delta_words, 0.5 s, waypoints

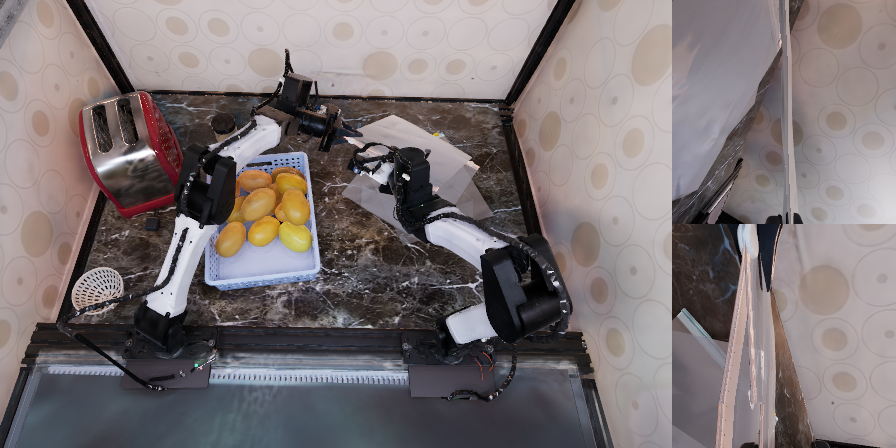R 142 764 580, -10 39 92, 28 -87 40, 23. L 64 796 664, 95 30 -5, 30 -88 38, 4. Camera 940, 1 89 46, 100 -2 0

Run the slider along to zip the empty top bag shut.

R left 51 up 3 near 4 tipaway 3 ccw 7 tipleft 4 open 2 L left 1 down 6 away 4 ccw 1 tipleft 1 close 4
